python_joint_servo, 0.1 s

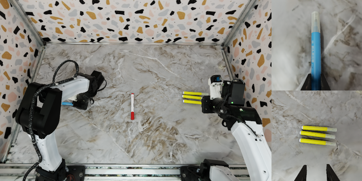R joints -6 62 45 -38 -4 -5, 287 -322 144, 58 1 -81, 2 -100 0, 32. L joints -19 117 72 -55 -34 -108, 328 291 17, 4 57 -82, 100 -7 0, 14. Camera -27 -9 819, 47 0 -88, 0 -100 0
right.servo_j([-0.105, 1.086, 0.792, -0.666, -0.071, -0.095])
right.gripper.move(0.032)
left.servo_j([-0.334, 2.041, 1.249, -0.968, -0.596, -1.885])
left.gripper.move(0.014)

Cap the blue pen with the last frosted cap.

right.servo_j([-0.105, 1.086, 0.792, -0.668, -0.071, -0.095])
right.gripper.move(0.033)
left.servo_j([-0.334, 2.041, 1.249, -0.970, -0.595, -1.885])
left.gripper.move(0.000)
